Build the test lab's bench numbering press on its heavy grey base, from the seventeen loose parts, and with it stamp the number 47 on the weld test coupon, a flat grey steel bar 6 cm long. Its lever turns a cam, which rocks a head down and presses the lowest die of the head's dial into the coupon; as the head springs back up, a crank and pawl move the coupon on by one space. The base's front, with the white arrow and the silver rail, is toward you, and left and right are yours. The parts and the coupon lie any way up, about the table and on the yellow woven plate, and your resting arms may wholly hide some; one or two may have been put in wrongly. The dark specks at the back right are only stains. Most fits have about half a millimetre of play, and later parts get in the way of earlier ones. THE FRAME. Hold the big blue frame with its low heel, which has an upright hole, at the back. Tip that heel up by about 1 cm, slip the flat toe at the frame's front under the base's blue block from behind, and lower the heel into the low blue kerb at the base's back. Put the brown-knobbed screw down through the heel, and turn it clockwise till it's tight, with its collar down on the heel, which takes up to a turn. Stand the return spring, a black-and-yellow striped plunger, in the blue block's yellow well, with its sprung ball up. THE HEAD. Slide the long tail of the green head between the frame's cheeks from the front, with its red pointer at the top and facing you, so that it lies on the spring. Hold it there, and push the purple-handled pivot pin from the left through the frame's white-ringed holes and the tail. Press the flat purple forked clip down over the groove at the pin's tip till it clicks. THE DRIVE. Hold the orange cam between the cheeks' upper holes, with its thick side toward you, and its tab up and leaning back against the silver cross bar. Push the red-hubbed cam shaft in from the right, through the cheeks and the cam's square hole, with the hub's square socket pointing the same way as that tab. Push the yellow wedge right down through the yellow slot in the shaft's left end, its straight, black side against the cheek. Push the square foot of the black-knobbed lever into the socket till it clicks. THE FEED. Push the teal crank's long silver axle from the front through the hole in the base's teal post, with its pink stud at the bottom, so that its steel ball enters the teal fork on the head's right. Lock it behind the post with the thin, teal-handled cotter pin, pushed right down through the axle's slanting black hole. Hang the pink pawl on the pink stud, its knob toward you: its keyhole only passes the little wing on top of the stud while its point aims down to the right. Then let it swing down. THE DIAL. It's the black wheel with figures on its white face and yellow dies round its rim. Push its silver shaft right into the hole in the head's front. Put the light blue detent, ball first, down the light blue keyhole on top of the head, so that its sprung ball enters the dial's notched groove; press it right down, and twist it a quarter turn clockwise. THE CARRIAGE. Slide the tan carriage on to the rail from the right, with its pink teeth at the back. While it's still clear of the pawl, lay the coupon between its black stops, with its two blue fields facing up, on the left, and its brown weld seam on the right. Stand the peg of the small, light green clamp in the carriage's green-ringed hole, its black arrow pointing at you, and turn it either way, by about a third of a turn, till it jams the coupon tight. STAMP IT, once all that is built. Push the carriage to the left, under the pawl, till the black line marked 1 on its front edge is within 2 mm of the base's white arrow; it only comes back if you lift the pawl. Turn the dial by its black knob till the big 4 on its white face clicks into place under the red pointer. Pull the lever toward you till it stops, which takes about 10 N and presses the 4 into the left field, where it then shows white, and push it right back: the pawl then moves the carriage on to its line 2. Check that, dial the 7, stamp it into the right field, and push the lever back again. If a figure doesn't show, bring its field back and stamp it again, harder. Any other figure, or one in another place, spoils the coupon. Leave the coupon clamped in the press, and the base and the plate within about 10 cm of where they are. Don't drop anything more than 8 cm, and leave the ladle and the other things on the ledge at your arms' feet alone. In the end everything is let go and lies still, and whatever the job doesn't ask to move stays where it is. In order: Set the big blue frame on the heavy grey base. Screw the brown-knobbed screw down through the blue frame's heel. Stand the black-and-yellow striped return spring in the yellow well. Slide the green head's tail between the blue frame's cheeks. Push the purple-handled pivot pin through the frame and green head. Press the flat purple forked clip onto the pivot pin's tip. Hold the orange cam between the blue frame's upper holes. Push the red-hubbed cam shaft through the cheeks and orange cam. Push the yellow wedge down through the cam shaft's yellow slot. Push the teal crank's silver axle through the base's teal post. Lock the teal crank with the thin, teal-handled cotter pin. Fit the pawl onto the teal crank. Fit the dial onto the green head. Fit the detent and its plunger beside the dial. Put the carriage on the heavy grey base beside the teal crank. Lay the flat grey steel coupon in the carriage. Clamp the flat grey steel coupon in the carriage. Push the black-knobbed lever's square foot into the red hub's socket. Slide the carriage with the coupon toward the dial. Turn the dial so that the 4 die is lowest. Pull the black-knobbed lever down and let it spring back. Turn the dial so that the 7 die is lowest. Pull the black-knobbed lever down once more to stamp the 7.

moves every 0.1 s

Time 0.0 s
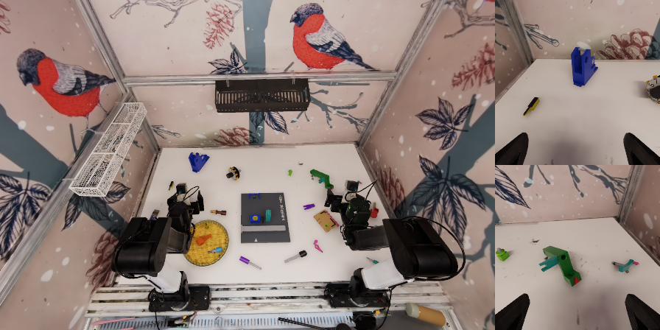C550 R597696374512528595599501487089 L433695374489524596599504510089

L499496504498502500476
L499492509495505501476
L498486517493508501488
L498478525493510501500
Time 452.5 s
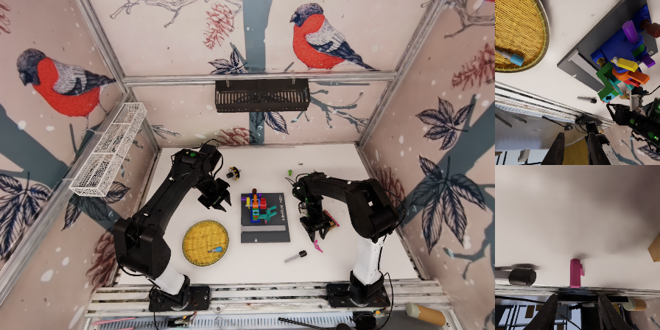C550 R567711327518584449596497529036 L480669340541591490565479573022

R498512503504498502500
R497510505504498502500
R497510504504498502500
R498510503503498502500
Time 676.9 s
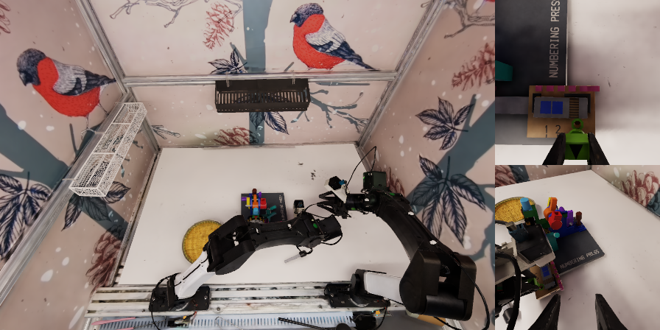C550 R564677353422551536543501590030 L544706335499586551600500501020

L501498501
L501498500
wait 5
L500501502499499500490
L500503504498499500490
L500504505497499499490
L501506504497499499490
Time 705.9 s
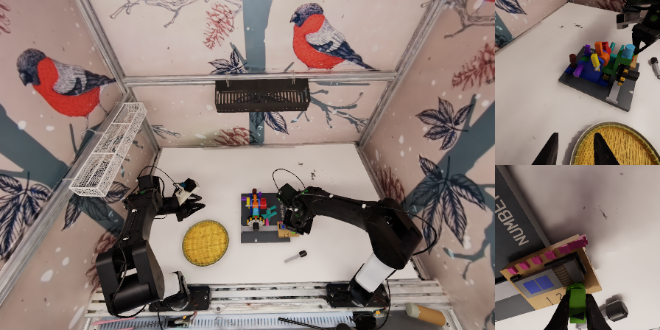C550 R544711335500600501592500460013 L455677351577551539546499411032

R501504499
R501504499
R501504499
R501504499
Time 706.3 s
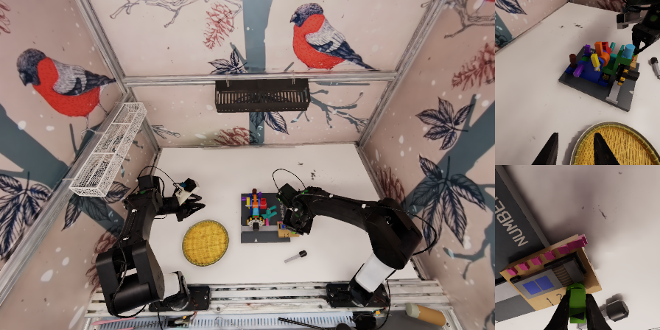C550 R544711335500600501591500459013 L455677351577551539546499411032

R501504499
R502504498499500499507
R503503497
R503503497500493499500
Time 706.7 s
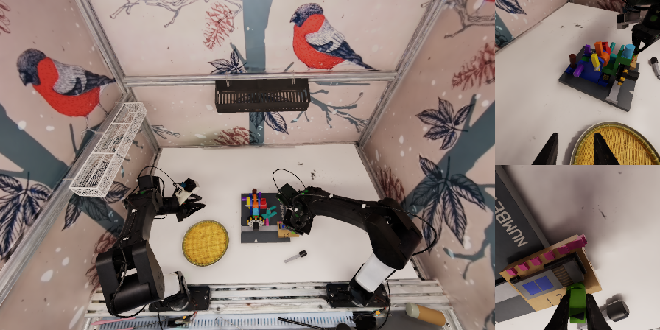C550 R544711335500600501591500459013 L455677351577551539546499411032

R503502497500486499500
R503501497500480499500
R503500497499477499500
R502499497499475499500
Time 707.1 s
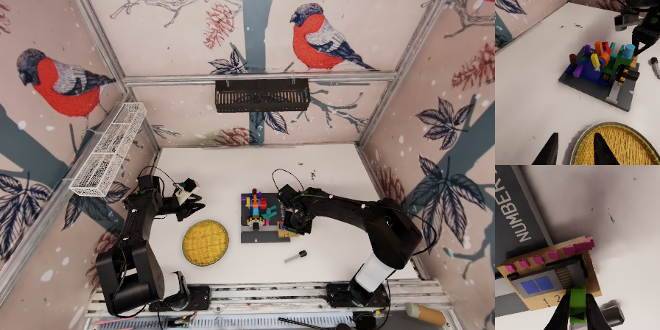C550 R544712335500600501596501472013 L455677351577551539546499411032

R502500497499474499500
R503500497499479499500
R503500497499486499500
R502500497499491499500
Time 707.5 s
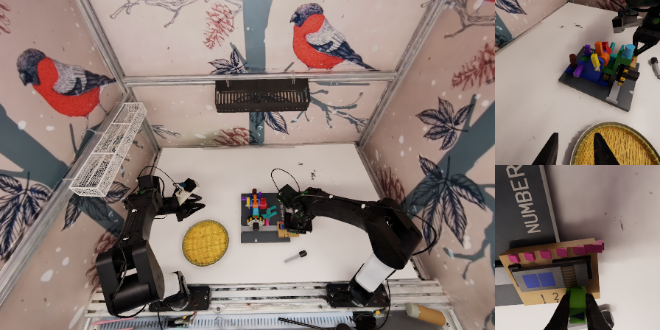C550 R545712335499600501599501487013 L455677351577551539546499411032

R502500497499494499500
R500500500500500500500
hold
hold
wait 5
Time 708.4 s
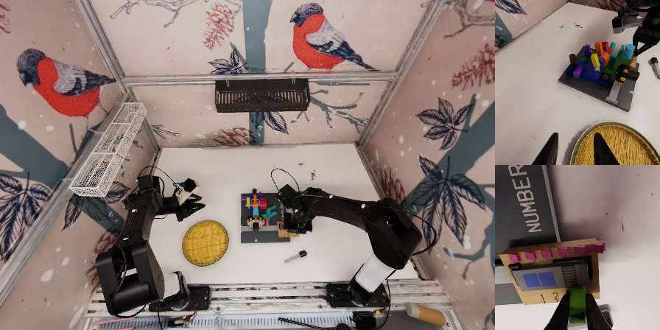C550 R545712336499600501599501488013 L455677351577551539546499411032

R500500500500505500490
R500500500500510500490
R500499500500513500490
R500499500500516500490
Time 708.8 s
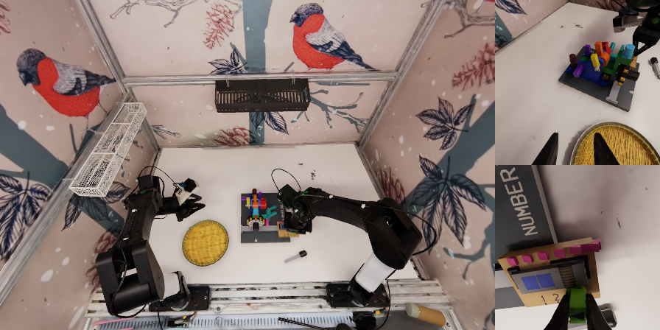C550 R545712335500600501598501482013 L455677351577551539546499411032

R500499500500517500490
R500498500500517500490
R500497500500517500490
R500497500500518500490
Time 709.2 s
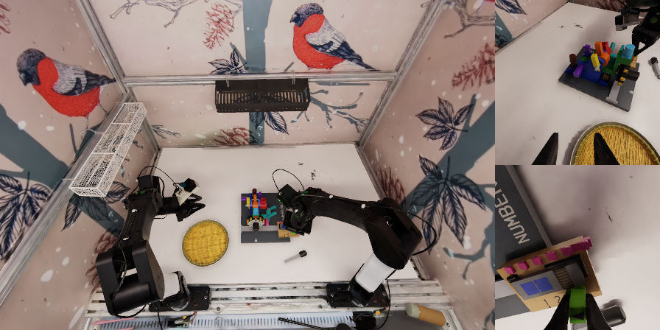C550 R544712335500600501594501466013 L455677351577551539546499411032

R500497500500518500490
R500497500500518500490
R500496500500518500490
R501496500500519500490
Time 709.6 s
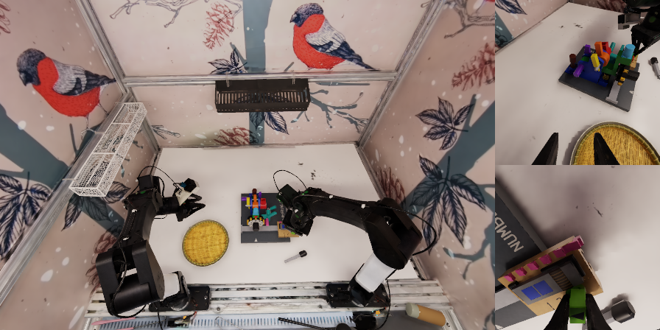C550 R544712335499600501587501450013 L455677351577551539546499411032

R501496500500519500490
R501496501500519500490
R501495501500520500490
R500500500500500500490
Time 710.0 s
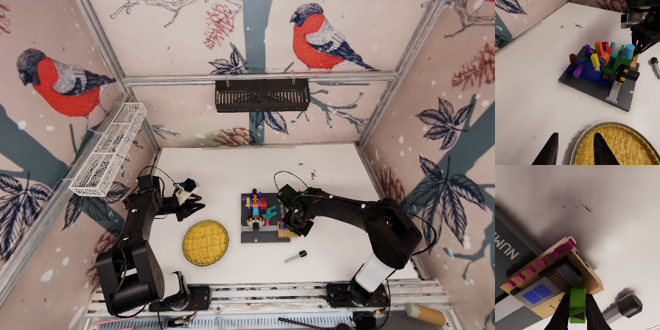C550 R544712335499600500579501439012 L455677351577551539546499411032

R500500500500500500490
hold
hold
R500500500500503500490
R500500500500508500490
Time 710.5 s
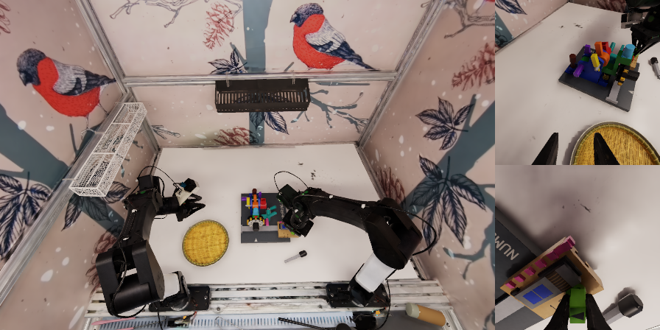C550 R544712335499600500578501438012 L455677351577551539546499411032

R500500500500512500490
R500500500500515500490
R500500500500500500490
R500500500500500500490
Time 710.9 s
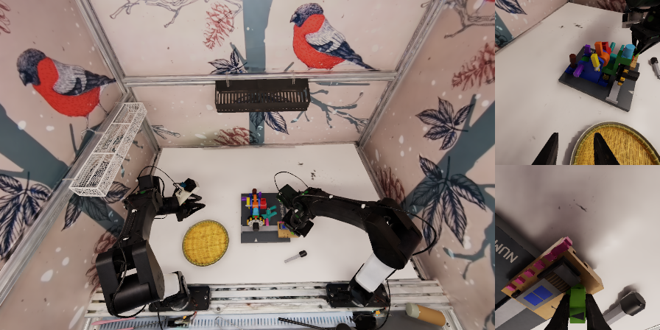C550 R544712335499600500575501434012 L455677351577551539546499411032

hold
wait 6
R500500500500500500516
R500500500500500500516
R500500500500500500513
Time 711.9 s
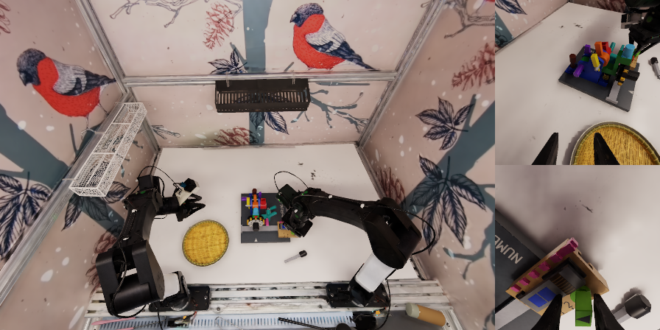C550 R543712335498600501576503434027 L455677351577551539546499411032

R502498498
R502498498
R502498498
R502491498
R502483498
R503476498
R501469500
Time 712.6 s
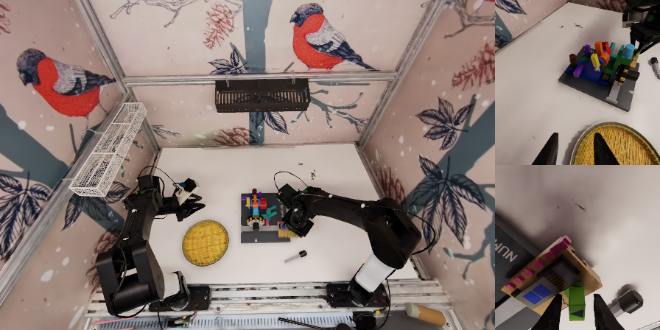C550 R544711334500600499576500434027 L455677351577551539546499411032

R500468494499506505509
R502470485497511510509
R504476477494517513505
R505483472492519514500
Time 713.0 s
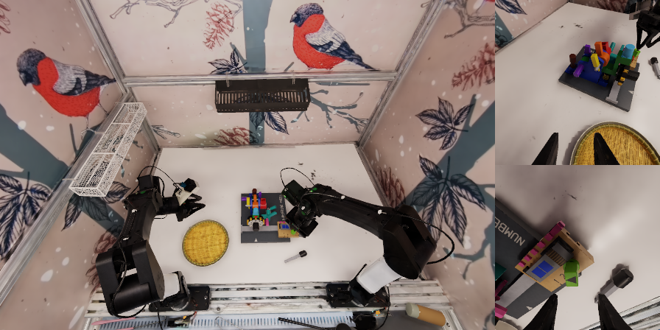C550 R545703331491600498569505428035 L455677351577551539546499411032

R504493470490520513500
R501498470489521514500
R499503473489521514500
R496505478491519515500
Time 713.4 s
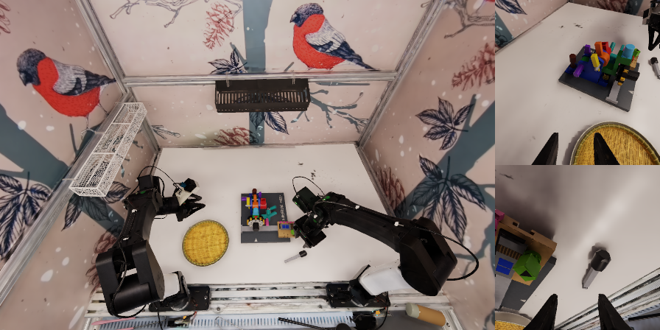C550 R547705321480597489553501415035 L455677351577551539546499411032

R493503485494516513500
R492503490496512511500
R491502494497510510500
R493502496498509509500
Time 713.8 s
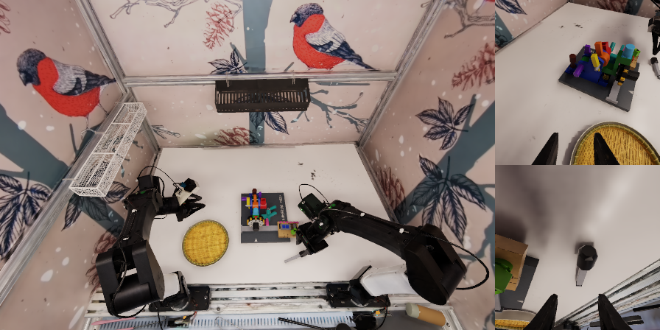C550 R547708316472595486544500410035 L455677351577551539546499411032

R493501497498508508500
R494500498499507507500
R494500498499506507500
R495501497499506507500
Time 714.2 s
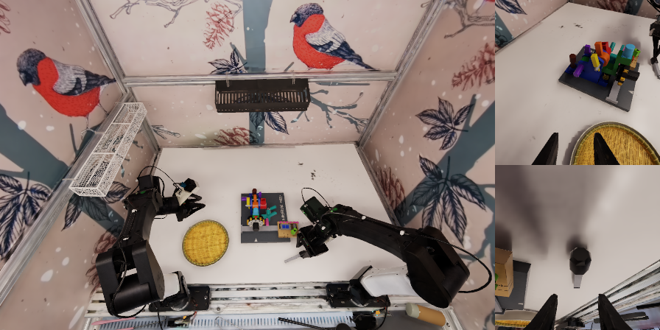C550 R547710314466593484538498408035 L455677351577551539546499411032

R495500498499505506500
R494497500500504505500
R494495502501503504500
R495495502501502504500
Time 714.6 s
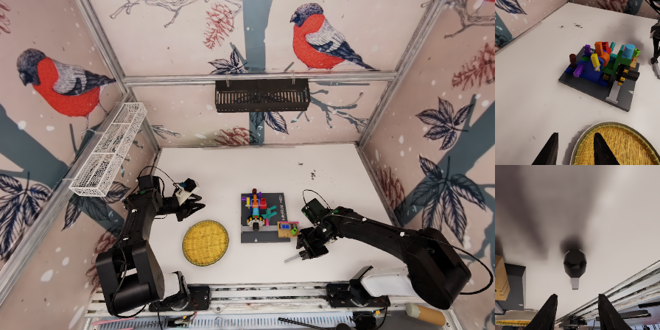C550 R547711313464592484536498407035 L455677351577551539546499411032

R496495502501501503500
R497496501500501503500
R497496501
R498497501
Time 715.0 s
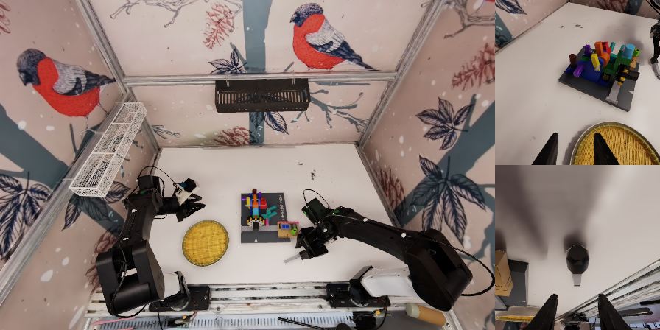C550 R546710313462591485535499406035 L455677351577551539546499411032

R499498501
hold
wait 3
R498503500
R497506499
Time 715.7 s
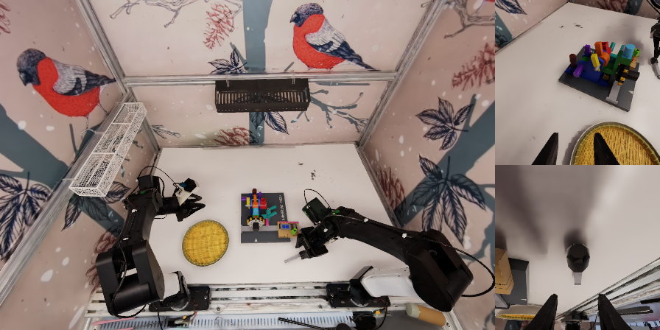C550 R546710313461591485534499406035 L455677351577551539546499411032

R496510498
R496513497
R495514496
R495515497
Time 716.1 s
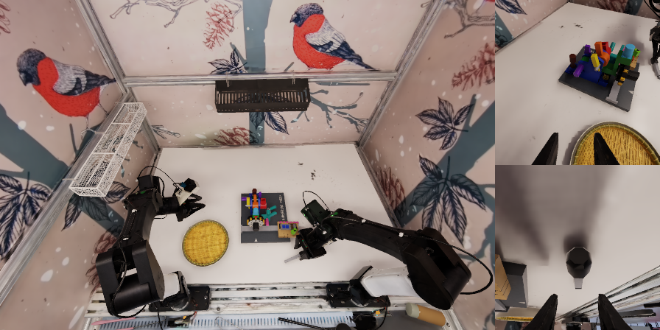C550 R545712313461591485534499406035 L455677351577551539546499411032

R495515497
R496515497
R497512498
R497511499
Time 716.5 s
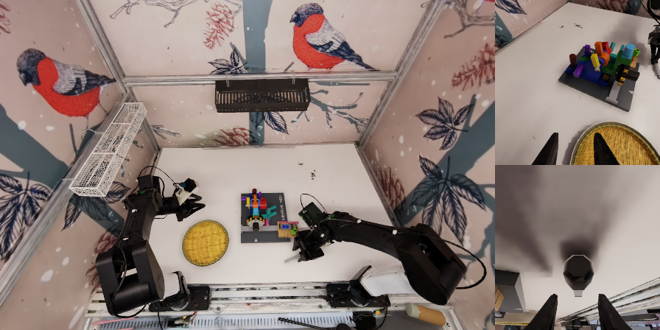C550 R543715313460591485534499406035 L455677351577551539546499411032

R497511498
R498512497
R498512496
R498513497
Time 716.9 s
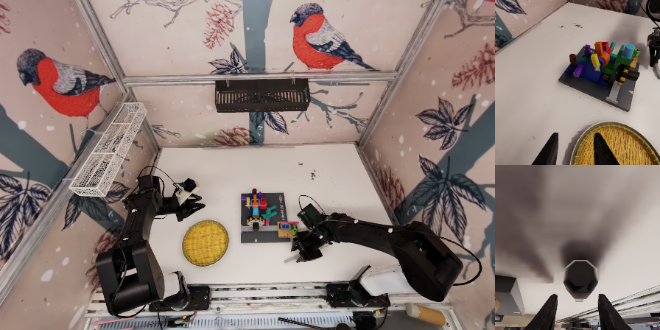C550 R542717312460590485534499406035 L455677351577551539546499411032

R498512497
R499510498
R500507498
R501506498
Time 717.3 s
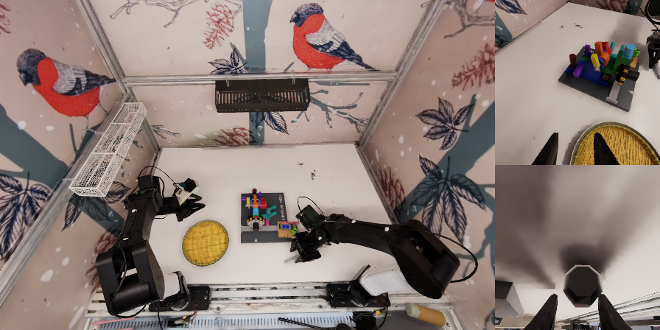C550 R541718313460590485534500406035 L455677351577551539546499411032

R502506498
R502506497
R503505498
R502503499
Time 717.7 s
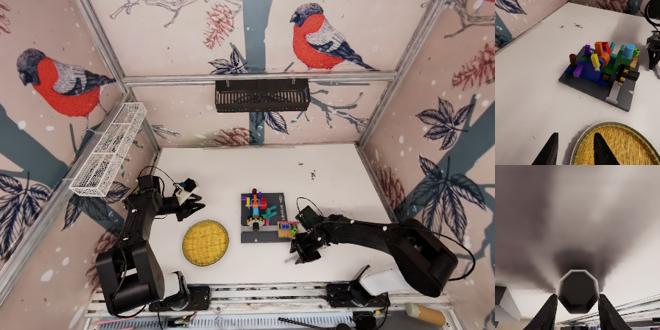C550 R541719312461591484534499406035 L455677351577551539546499411032

R502502500
R501501500
R501501500
R501500500500500499465
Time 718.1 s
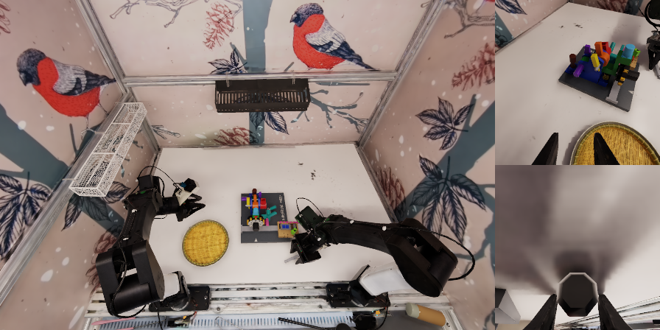C550 R542720312461591485534499406025 L455677351577551539546499411032

R501500500500500499465
R500500500500500500486
R500500500500500500492
R500500500500500500492
R500500500500500500492
R500492500
R500483500
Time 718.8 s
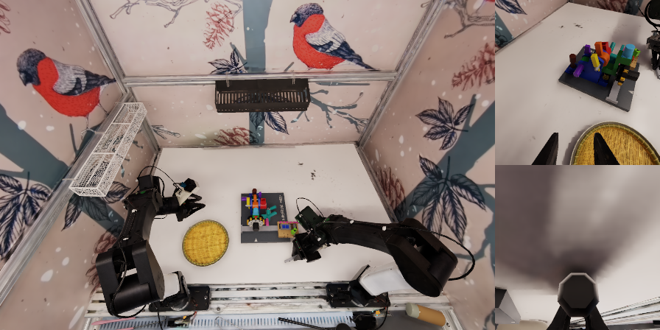C550 R542720312462591485534499406010 L455677351577551539546499411032

R500475501
R499468503
R498474504
R499483502
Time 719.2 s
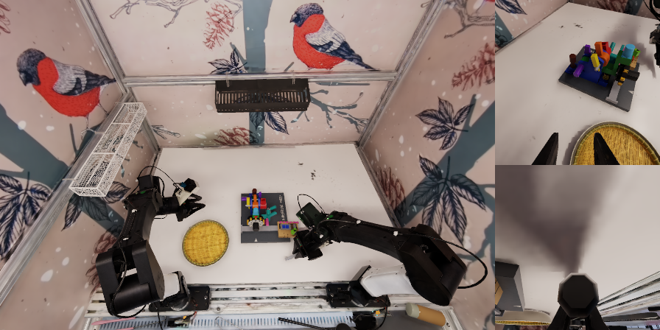C550 R542714312462591485534499406010 L455677351577551539546499411032

R500491500
R499492502
R497491504
R497491504
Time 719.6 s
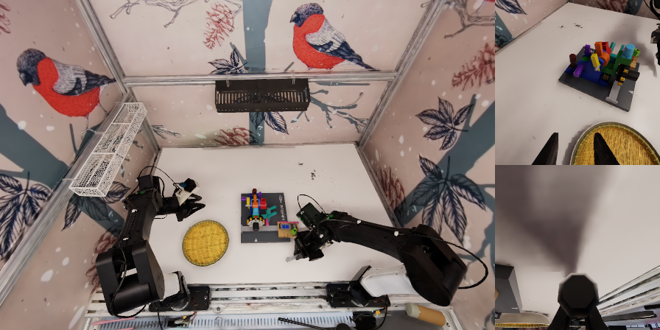C550 R543713311463591484534497406010 L455677351577551539546499411032

R496492505
R497494504
R498497502
hold
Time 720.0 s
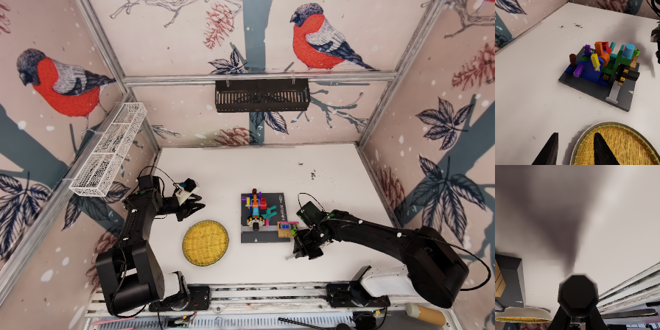C550 R542712312462591485534499406010 L455677351577551539546499411032

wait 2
R495492511506495498492
R492484523512489496492
R489478533517485495492
R491480534518483492492
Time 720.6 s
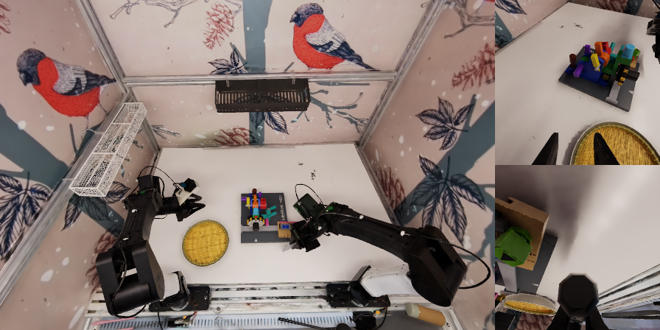C550 R538704320463593494542511410010 L455677351577551539546499411032

R494484531517482489492
R495485531517481488492
R494484533517481487492
R494484533517481487492
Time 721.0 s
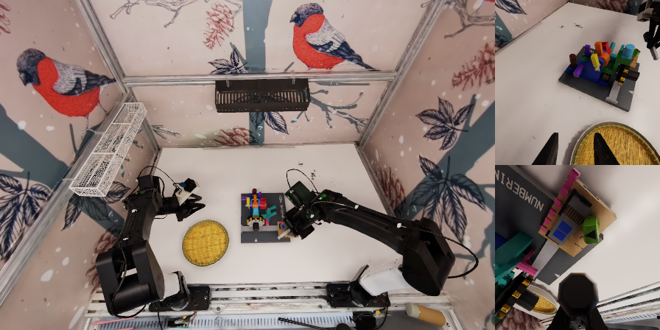C550 R534696330469595504558522421010 L455677351577551539546499411032

R493483534517481486492
R494483533518481486492
R493484534518481485492
R492484534518481485492
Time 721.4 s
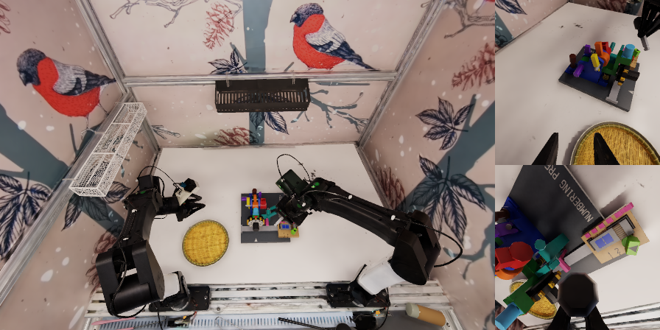C550 R529688341476596517573529438010 L455677351577551539546499411032

R491485535518481484492
R490485535518481484492
R490486534518482483492
R490486533518482483492
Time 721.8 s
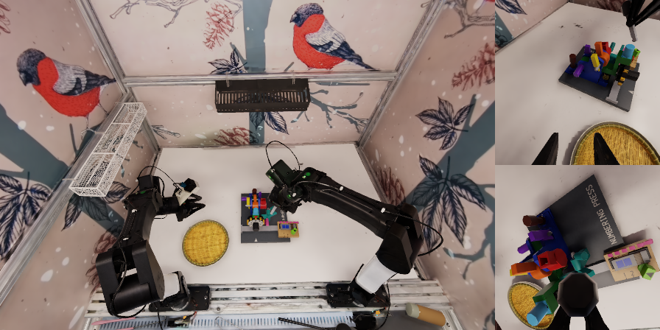C550 R525681351482594529586529457010 L455677351577551539546499411032

R489488533518483482492
R489489532519483482492
R488492531519483481492
R487493530519484481492
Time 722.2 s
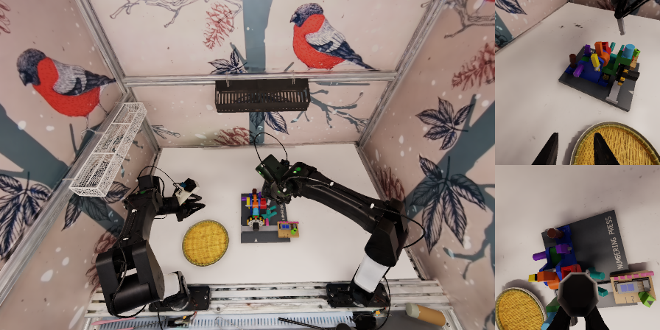C550 R521677358488591540594523475010 L455677351577551539546499411032

R487495529518486482492
R488496527517487483492
R489498524516489485492
R488498523516491487492
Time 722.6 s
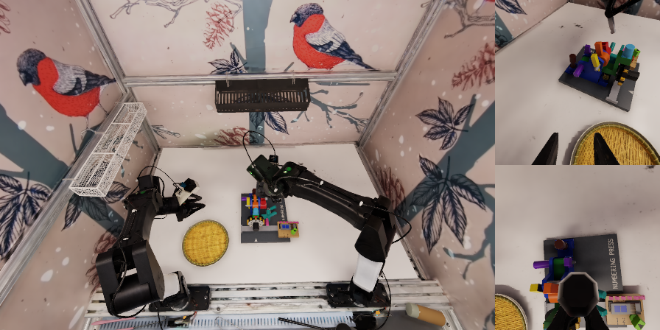C550 R517675363495586550599509494010 L455677351577551539546499411032

R488500521514493489492
R488502519513494491492
R491505515510497494492
R493507511509499497492
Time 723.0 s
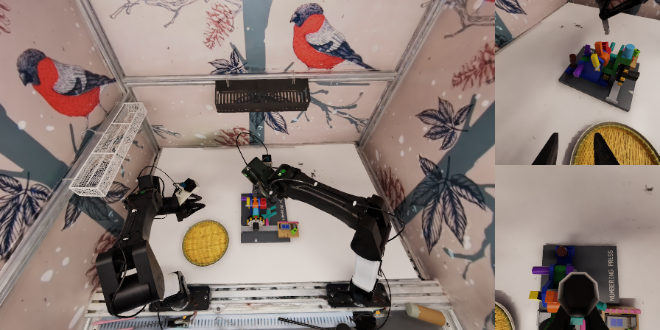C550 R515675366497583556600502501010 L455677351577551539546499411032

R495509509507500498492
R497513506505501498492
R498513505505501498492
R498513505505501498492
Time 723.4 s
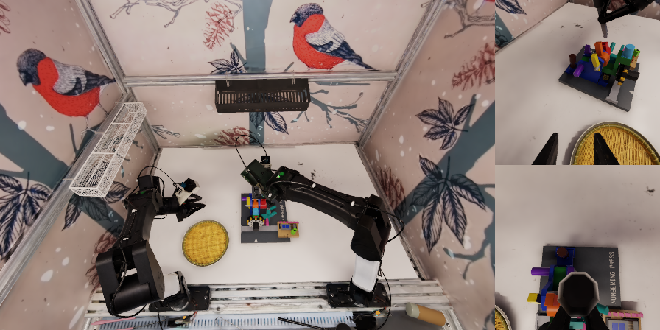C550 R514677366498582557600502502010 L455677351577551539546499411032

R498510505505501499492
R498506506505501499492
R498503507505502500492
R498503507505502499492
